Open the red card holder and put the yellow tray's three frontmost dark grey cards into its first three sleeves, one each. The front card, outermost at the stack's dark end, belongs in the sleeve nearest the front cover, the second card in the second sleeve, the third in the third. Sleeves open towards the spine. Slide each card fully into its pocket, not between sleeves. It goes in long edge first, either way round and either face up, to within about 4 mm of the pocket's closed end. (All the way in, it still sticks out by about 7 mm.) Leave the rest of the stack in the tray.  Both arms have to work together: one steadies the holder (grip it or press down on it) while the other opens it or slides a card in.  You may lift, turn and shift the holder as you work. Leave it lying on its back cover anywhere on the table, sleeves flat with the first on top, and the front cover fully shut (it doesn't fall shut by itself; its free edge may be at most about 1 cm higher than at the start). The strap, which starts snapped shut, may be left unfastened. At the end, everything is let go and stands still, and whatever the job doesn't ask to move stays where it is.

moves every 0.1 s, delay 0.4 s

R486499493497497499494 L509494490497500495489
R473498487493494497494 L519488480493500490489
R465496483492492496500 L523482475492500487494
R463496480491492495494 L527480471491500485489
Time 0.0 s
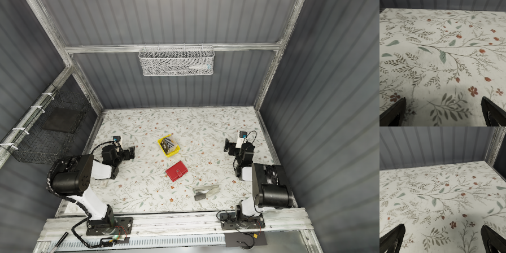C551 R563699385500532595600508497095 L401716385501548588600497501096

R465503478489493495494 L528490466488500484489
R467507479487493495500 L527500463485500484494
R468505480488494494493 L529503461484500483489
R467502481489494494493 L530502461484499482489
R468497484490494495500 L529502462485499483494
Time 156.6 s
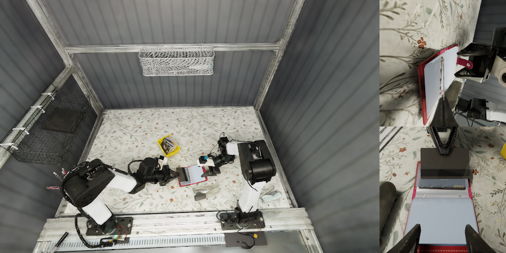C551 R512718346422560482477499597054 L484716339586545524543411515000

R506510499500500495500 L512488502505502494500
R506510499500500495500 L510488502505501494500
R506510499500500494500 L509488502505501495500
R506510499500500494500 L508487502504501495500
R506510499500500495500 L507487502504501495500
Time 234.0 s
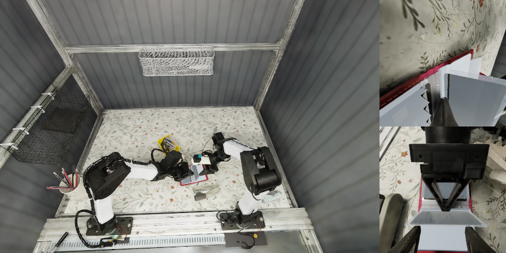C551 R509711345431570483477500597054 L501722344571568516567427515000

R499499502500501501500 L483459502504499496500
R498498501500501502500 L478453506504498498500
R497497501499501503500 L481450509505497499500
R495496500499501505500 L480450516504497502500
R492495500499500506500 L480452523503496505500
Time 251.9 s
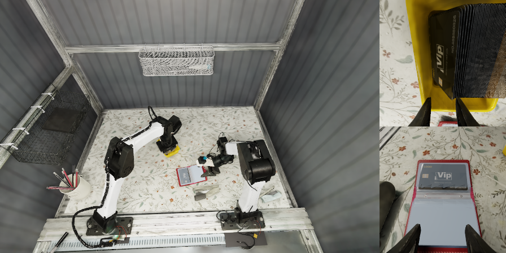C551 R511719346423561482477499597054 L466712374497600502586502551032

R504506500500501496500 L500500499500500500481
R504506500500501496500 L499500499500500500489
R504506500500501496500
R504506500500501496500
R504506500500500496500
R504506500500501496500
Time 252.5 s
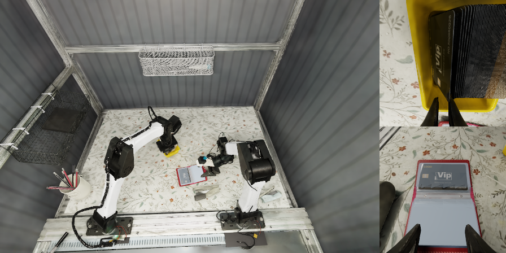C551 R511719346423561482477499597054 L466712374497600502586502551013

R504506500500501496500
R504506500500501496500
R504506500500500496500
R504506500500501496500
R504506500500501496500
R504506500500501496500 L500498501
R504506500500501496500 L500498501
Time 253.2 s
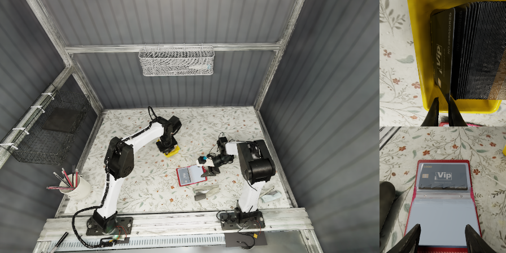C551 R511719346423561482477499597054 L466712373496600501586503551013

R504506500500500496500 L500498501
R504506500500501496500 L501497501
R504506500500501496500 L501497500
R504506500500500496500 L501497500
R504506500500501496500 L501497500
R504506500500501496500 L501498500
R504506500500501496500 L501498500
R504506500500501496500 L500498500
R504506500500501496500 L500498500
R504506500500501497500 L500498500
R504506500500501496500 L500498500
R504506500500500496500
R504506500500501496500
R504506500500501496500
R504506500500500496500
R504506500500500496500
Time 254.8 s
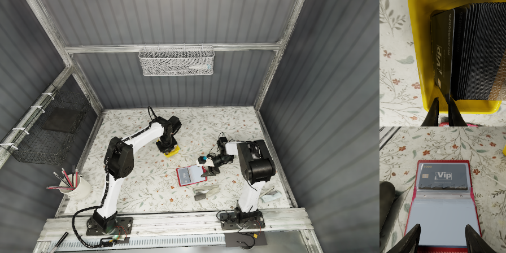C551 R511719346423561482477499597054 L466712373497600502586502551013

R504506500500501497500 L498500501
R504506500500501497500 L496499501
R504506500500501496500 L492498504
R504506500500500496500 L488497508
R504506500500500496500 L486496513
R503506500500500496500 L486495515
R503506500500501497500 L491495512
R504506500500501496500 L493496511
R504506500500500496500 L494500509
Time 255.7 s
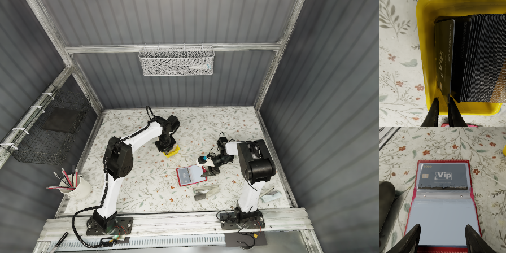C551 R511719346423561482477499597054 L462712376497600502586502552013

R503506500500500496500 L494502509
R504506500500501496500 L494505509
R504506500500501497500 L495509505497501502500
R503506500500500496500 L495513505496501502500
R503506500500500496500 L495514505496501502500
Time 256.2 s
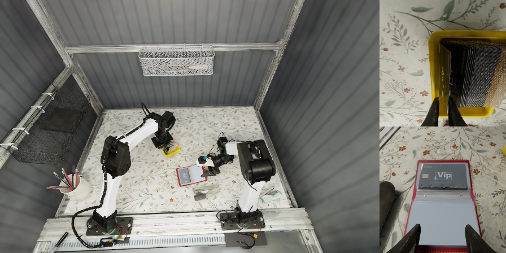C551 R511719346423561482477499597054 L459707380498600505586499552013

R503506500500500497500 L495514508496500502500
R504506500500501497500 L496513506496500502500
R504506500500501496500 L498513504496500502500
R504507500500500496500 L499514500496501502500
R504506500500500496500 L499514500496501502500
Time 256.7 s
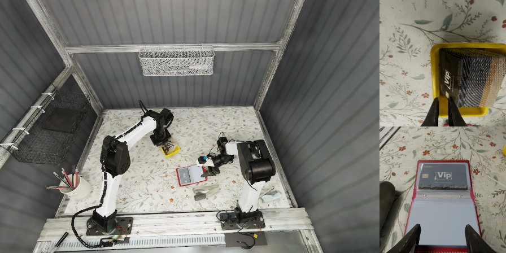C551 R511719346423561482477499597054 L458707382499600505586499551013

R503506500500500496500 L499514500496501502500
R503506500500500497500 L499514500496500502500
R503506500500500497500 L499512500497500502500
R503506500500500496500 L499507500
R504506500500500496500
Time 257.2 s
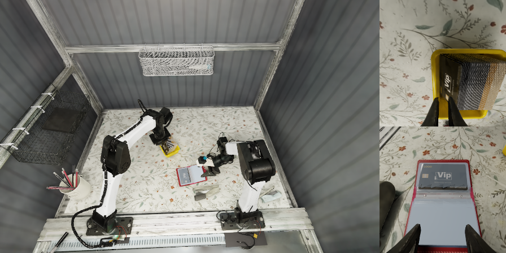C551 R511719346423561482477499597054 L457708383498600504586499551013

R504506500500500496500 L500498501
R503506500500500497500
R503506500500501497500
R503506500500501496500
R504506500500501496500 L504502497
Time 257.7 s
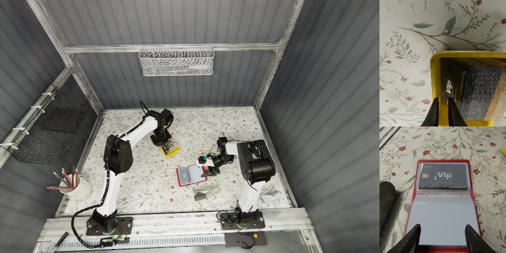C551 R511719346423561482477499597054 L457710383497600502586502551013

R504506500500500496500 L509503494
R503506500500500497500 L513504492
R503506500500501497500 L515505491
R504506500500501496500 L514505492
R504507500500500496500 L512505494
R504506500500501496500 L507505497
R503506500500501497500 L504505498
R503506500500501497500 L505504497
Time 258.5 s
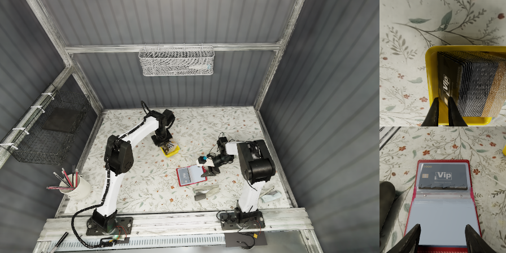C551 R511719346423561482477499597054 L460710381497600502586502550013

R503506500500501496500 L506504495
R504507500500500496500 L508504492
R504507500500500496500 L508504490
R503506500500501497500 L504504489
R503506500500501497500 L499501490
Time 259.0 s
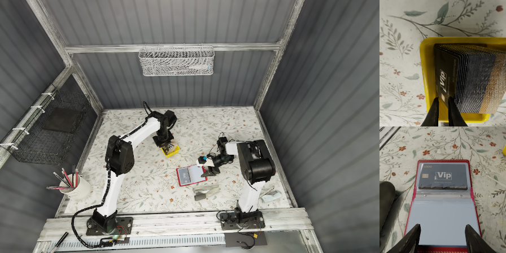C551 R511719346423561482477499597054 L461710381497600502586502551013

R503506500500500496500 L498497492
R504506500500501496500 L499491494504499498500
R504506500500501496500 L504486492505499497500
R503506500500500497500 L506487488504499498500
R503506500500501497500 L509488486503499498500
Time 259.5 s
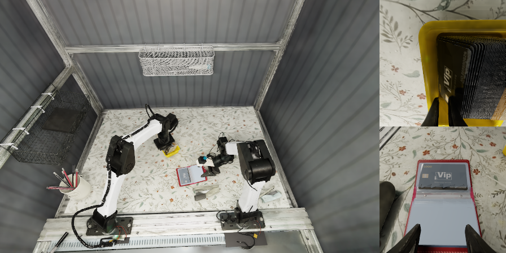C551 R511719346423561482477500597054 L461715377495600498586505551013

R503506500500501496500 L508489488
R504506500500501496500 L507489490503499499500
R504506500500500496500 L507489492503499498500
R503506500500500497500 L508488491503499498500
R503506500500501497500 L508489490503499498500
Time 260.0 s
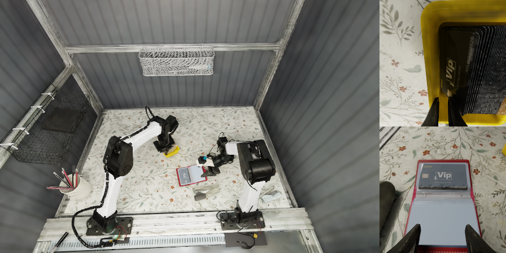C551 R511719346423561482477499597054 L463714374495600499586505550013

R503506500500501497500 L508489492504499498500
R504506500500501496500 L506489494504499498500
R504507500500500496500 L504489496503499498500
R504507500500501496500 L502489496503499498500
R503506500500501497500 L502490496503499499500
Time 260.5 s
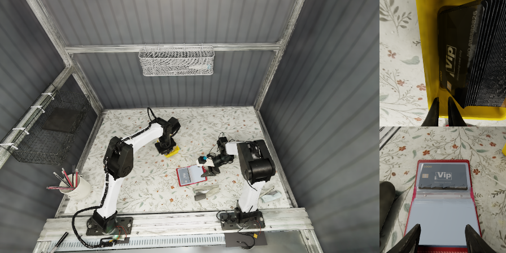C551 R511719346423561482477500597054 L464714371495600499586505550013

R503506500500501497500 L502490496503499499500
R503506500500500496500 L502491496
R504507500500500496500 L501494498
R504507500500501496500 L500498500
R503506500500501497500 L499500502
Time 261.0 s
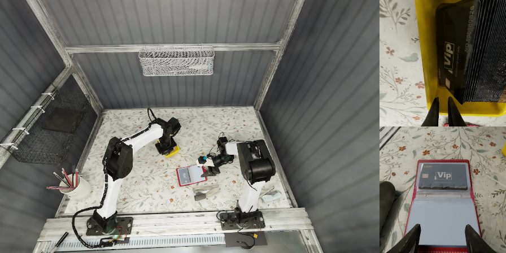C551 R511719346423561482477500597054 L465713371496600501586503551013

R503506500500501497500 L498501502
R503506500500500496500 L498501502
R504507500500500496500 L499501501
R504506500500501496500
R503506500500501497500 L495501508
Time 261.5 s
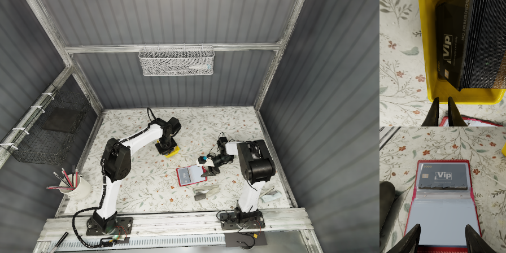C551 R511719346423561482477500597054 L466711370497600502586502552013

R503506500500500497500 L492502514
R503506500500500496500 L493502515
R504506500500501496500 L493503518
R504506500500501496500 L495506516
R503506500500501497500 L496510512497502501500
R503506500500500497500 L496512510496502502500
R503506500500501496500 L498512508496502502500
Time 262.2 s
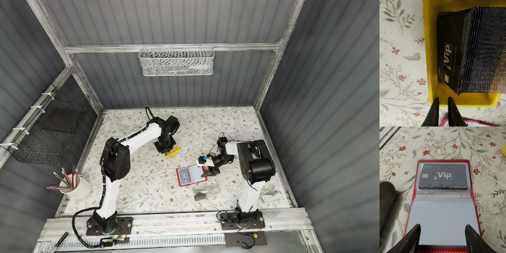C551 R511719346423561482477500597054 L464709373498600505585499553013

R504506500500501496500 L501511508496502501500
R504507500500501496500 L503510505497502501500
R503506500500500497500 L504510504497502501500
R503506500500500497500 L502510502496501501500
R503506500500501496500 L502510501496501501500
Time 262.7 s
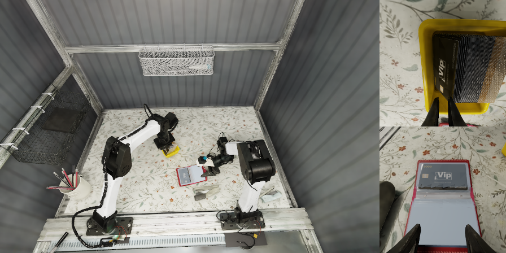C551 R511719346423561482477500597054 L464709378498600505585499552013

R504506500500501496500 L501511500496501502500
R503506500500501496500 L500511499496501501500
R503506500500500497500 L501511499497501501500
R503506500500500497500 L501510499497501501500
R503506500500501496500 L501509500497501501500
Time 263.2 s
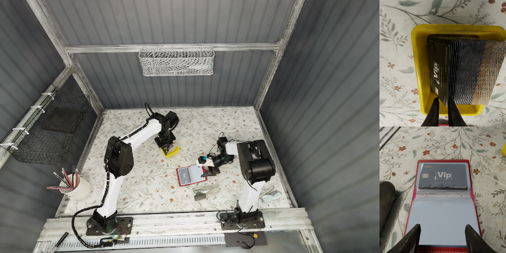C551 R511719346423561482477500597054 L464709379498600505585499552013

R504506500500501496500 L501506500
R504506500500501496500 L501506499
R503506500500500497500 L501506499
R503506500500500497500 L500505499
R503506500500501497500 L500503500
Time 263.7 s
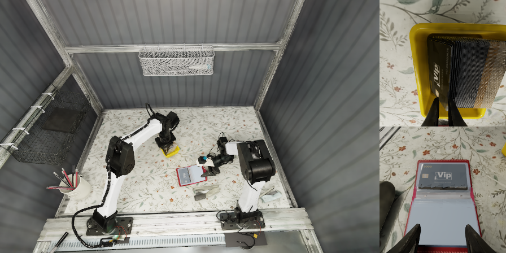C551 R511719346423561482477500597054 L464710379497600503586501552013

R504506500500501496500 L500500500
R504507500500500496500
R504506500500500496500
R503506500500501497500
R503506500500501497500
R503506500500500496500
R504507500500500496500
R504506500500501496500
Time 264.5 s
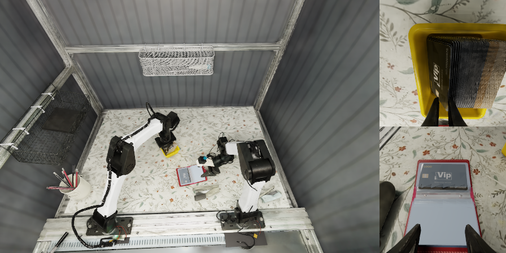C551 R511719346423561482477500597054 L464710379496600503586502551013

R503506500500501497500
R503506500500501497500 L500499500
R503506500500501496500 L500498499
R504507500500500496500
R504506500500500496500 L500499500
R503506500500501497500
R503506500500501497500 L500500500
R503506500500501496500
R504507500500500496500
R504506500500500496500
R503506500500501497500
R503506499500501497500
R503506500500501496500
R504507500500500496500
R504506500500500496500
R503506500500501497500 L500498499
R503506500500501497500 L500497500
R503506500500501497500 L500497500
R504507500500500496500 L500497500
R504507500500501496500 L500497500
R504507500500501496500 L500497500
R503506500500501497500 L500497500
R503506500500501497500 L500497500
R503506500500501496500 L500497500
R504507500500501496500 L500497500
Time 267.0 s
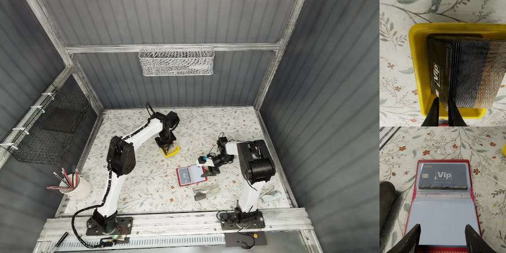C551 R511719346423561482477500597054 L464710379497600502586502551013

R504507500500501496500 L500498500
R503506500500500497500 L500498500
R503506500500500497500 L500498500
R503506500500501496500 L500498500
R504506500500501496500 L500498500
R503506500500501496500 L500498500
R503506500500500497500 L500498500
R503506500500500497500 L500498500
R503506500500501496500
R503506500500501496500
R504506500500501496500
R503506500500500497500
R503506500500500497500
R503506500500501496500
R503506500500501496500
R504506500500501496500
R503506500500500497500
R503506500500500497500 L498500499
R503506500500501496500 L497501498
R503506500500501496500 L495501497
R503506500500501496500 L494501496
R503506500500500497500 L492500495
R503506500500500497500 L490500494
R503506500500501497500 L490500494
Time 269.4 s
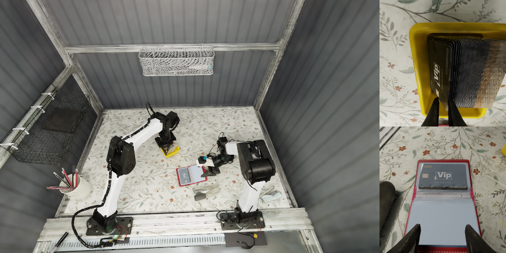C551 R511719346423561482477500597054 L464710379497600502586501551013

R503506500500501496500 L492501495
R504507500500501496500 L495499498
R504507500500500496500 L497497499
R503506500500500497500 L498497499
R503506500500501497500 L498497499
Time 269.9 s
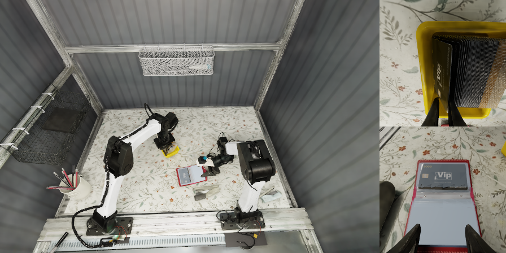C551 R511719346423561482477500597054 L462711377497600502586502552013

R503506500500501496500 L498497500
R504506500500501496500 L498497501
R504506500500500496500 L499498501
R503506499500500497500
R503506500500501497500
R503506500500501497500
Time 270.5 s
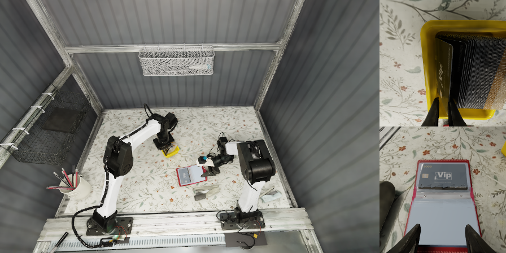C551 R511719346423561482477500597054 L462710377497600502586502551013

R503506500500501496500 L498501500
R504507500500500496500 L496501501
R504507500500500496500 L493500505500501500500
R503506500500501497500 L492498509
R503506500500501497500 L494497508
R503506499500501496500 L495497509
R503506500500500496500 L497497509501502499500
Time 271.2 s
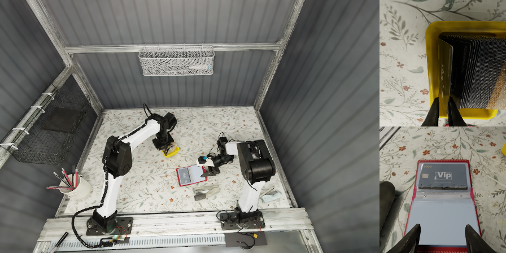C551 R511719346423561482477500597054 L460711377496600501586503551013

R504506500500501496500 L497496510
R503506500500500497500 L498497509
R503506500500501497500 L498498509
R503506500500501496500 L498500508
R503506500500500496500 L499501507
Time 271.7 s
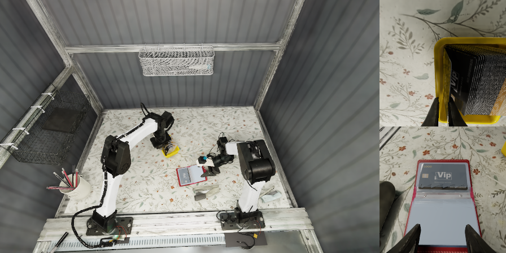C551 R511719346423561482477500597054 L457710380497600502586502550013

R504506500500500496500 L500503505
R503506500500500497500 L501505502
R503506500500501497500 L502506502
R503506500500501497500 L502506502
R503506499500501496500 L502506502
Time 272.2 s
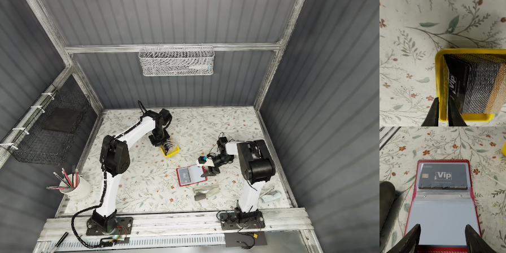C551 R511719346423561482477500597054 L456708381497600503587501550013

R504507500500500496500 L502506502
R504507500500500496500 L502508501
R503506500500501497500 L501508499
R503506500500501497500 L500505499
R503506500500501496500
